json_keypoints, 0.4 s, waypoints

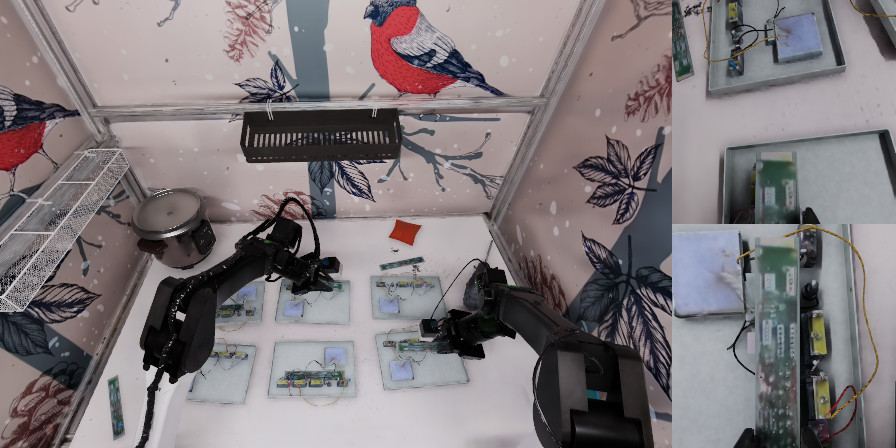R 291 -273 52, 9 45 -89, 99 1 11, 21. L 451 -4 75, 5 -73 -68, -97 14 -21, 21. Camera -48 -31 807, 70 0 -71, 0 -100 -1
{"right": {"points": [280.7, -326.7, 158.8, 271.0, -273.2, 49.9, 311.6, -272.7, 54.2]}, "left": {"points": [444.6, 83.1, 156.8, 430.7, -1.6, 70.4, 470.3, -7.1, 79.1]}}

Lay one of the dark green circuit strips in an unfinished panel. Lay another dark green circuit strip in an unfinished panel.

{"right": {"points": [280.6, -326.6, 158.7, 281.3, -273.1, 50.8, 301.2, -272.9, 52.9]}, "left": {"points": [442.6, 81.3, 133.7, 432.7, -4.7, 50.0, 452.2, -7.8, 53.2]}}
